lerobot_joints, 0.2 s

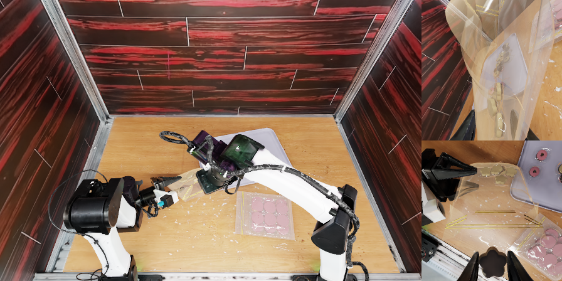R joints 57 110 117 -76 5 29, 240 55 233, 24 24 -94, 49 -87 -10, 29. L joints 2 105 18 75 63 61, 310 164 107, 47 -88 -10, -61 -24 -76, 36. Camera -126 52 899, 63 0 -78, 0 -100 0
{"right_j1.pos": 56.8, "right_j2.pos": 110.5, "right_j3.pos": 117.0, "right_j4.pos": -76.3, "right_j5.pos": 4.8, "right_j6.pos": 28.5, "right_grip.pos": 33, "left_j1.pos": 1.7, "left_j2.pos": 104.6, "left_j3.pos": 17.5, "left_j4.pos": 74.9, "left_j5.pos": 62.8, "left_j6.pos": 61.3, "left_grip.pos": 41}

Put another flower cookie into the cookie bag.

{"right_j1.pos": 56.9, "right_j2.pos": 110.5, "right_j3.pos": 116.5, "right_j4.pos": -76.2, "right_j5.pos": 5.0, "right_j6.pos": 28.4, "right_grip.pos": 29, "left_j1.pos": 1.7, "left_j2.pos": 104.6, "left_j3.pos": 17.5, "left_j4.pos": 74.9, "left_j5.pos": 62.8, "left_j6.pos": 61.3, "left_grip.pos": 36}
